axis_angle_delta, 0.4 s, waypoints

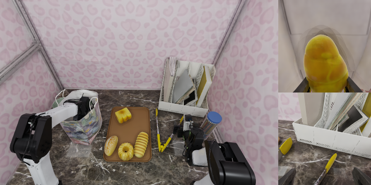R 375 -322 97, 97 1 -25, 3 -100 7, 93. L 348 264 33, 3 5 -100, -14 -99 -6, 52. Camera -91 -45 810, 71 -1 -71, 0 -100 2

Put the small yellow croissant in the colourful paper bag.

right position: 0.0 0.0 0.0
left position: 0.0 0.0 0.1; rotation: -0.08 -1.00 0.01 0.4; gripper: 7.1
